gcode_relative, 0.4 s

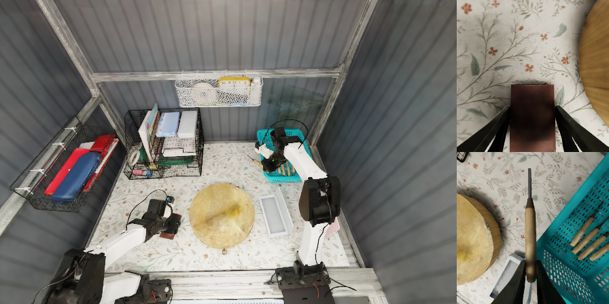R 428 -240 141, 23 23 -95, 55 -83 -8, 14. L 261 228 14, 43 -12 -90, -28 -96 0, 66. Camera -100 -36 899, 65 -3 -76, -8 -100 -3

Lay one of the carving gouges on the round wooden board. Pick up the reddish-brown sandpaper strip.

T1 G91 G1 X-22.9 Y53.2 Z5.0 A0.5 B-0.4 C10.3 S0.0
T2 G91 G1 X11.5 Y0.7 Z9.9 A-0.4 B-0.2 C1.2 S54.9
